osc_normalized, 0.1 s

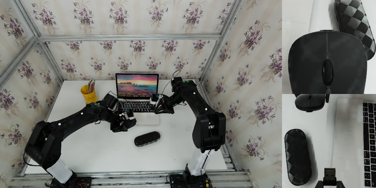R 328 -151 173, -5 67 -74, 100 5 -2, 13. L 278 30 107, 3 -60 -80, -100 -8 2, 56. Camera -130 -41 876, 64 -2 -77, -3 -100 1

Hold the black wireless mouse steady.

[-0.061, 0.038, 0.036, 0.064, 0.007, 0.014, 1.00, -0.039, 0.009, 0.040, -0.106, -0.005, 0.011, -0.02]
